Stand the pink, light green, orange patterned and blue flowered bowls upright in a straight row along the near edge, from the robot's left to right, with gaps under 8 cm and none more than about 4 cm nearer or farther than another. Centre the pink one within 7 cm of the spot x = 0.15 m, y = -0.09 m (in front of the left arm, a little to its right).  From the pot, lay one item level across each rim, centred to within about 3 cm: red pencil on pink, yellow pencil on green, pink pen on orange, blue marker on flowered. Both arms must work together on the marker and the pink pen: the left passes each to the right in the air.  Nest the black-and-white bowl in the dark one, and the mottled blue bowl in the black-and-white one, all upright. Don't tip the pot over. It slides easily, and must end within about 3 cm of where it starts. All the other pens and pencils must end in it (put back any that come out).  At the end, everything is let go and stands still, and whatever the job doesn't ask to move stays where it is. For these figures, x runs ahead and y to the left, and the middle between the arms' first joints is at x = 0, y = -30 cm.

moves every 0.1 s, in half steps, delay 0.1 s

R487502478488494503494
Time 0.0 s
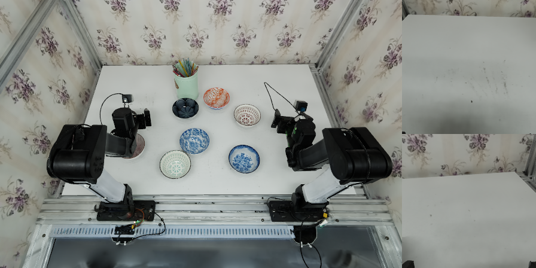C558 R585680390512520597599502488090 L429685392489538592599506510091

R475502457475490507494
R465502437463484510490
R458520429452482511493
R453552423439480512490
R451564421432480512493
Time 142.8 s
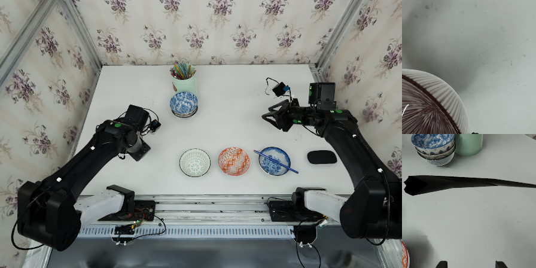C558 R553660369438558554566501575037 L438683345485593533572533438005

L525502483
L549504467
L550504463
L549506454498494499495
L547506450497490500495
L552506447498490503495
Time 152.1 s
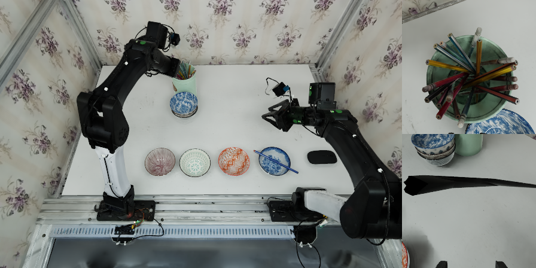C558 R553660369438558554566501575037 L473653416526580555591499459017

L495504516504444488500
L495502516504442488500
L491506518504440488500
L487508520502440487500
L486508522504438488500
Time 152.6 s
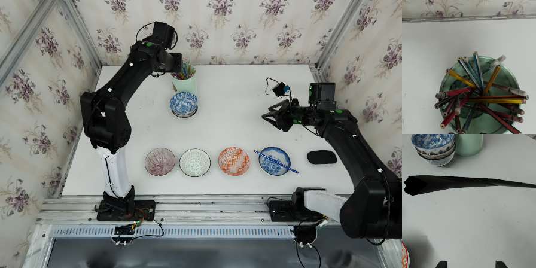C558 R553660369438558554566501575037 L474652420514576563599491489017

L488500523504438488500
L489494522507438488500
L487494518507438488500
L483500512503438490500
L482506511502438491500
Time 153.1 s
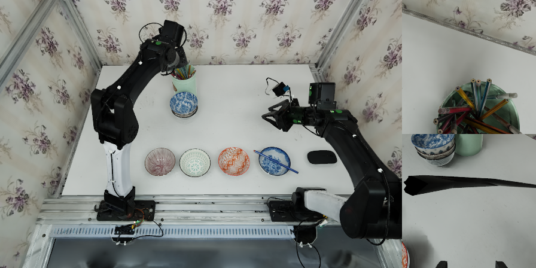C558 R553660369438558554566501575037 L474651426499573569595480523017

L480508510502438491500
L479512505499438492500
L480522500497452498500
L482530494494464501500
L482538487494476505500
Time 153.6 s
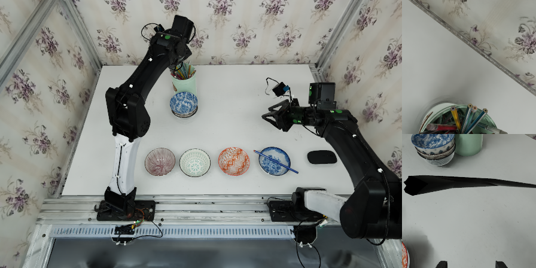C558 R553660369438558554566501575037 L474650432485571569581470550017

L487534490495482506500
L492530494495486506500
L494532495494490508500
L495534496494492508500
L495528494496494509500
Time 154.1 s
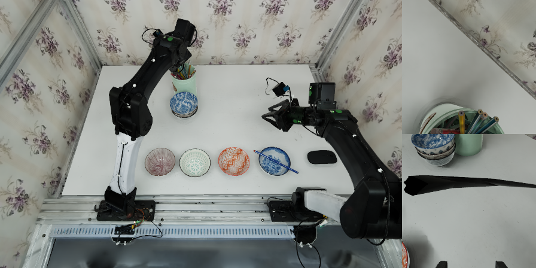C558 R553660369438558554566501575037 L473655432480572566576469557017

L495518494498496509500
L496516492498496509500
L494516491496496509500
L494512488496496509500
L494510488496496509500
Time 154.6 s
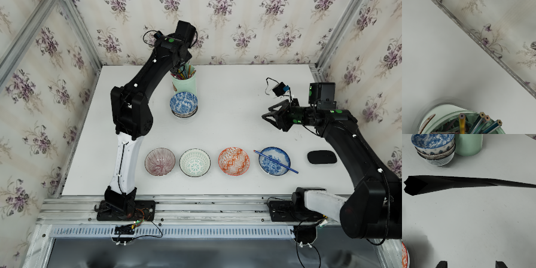C558 R553660369438558554566501575037 L473656433480572566576469557017

L494510488496496509500
L496512489496498509500
L496512492495498506500
L495510494
L495510496
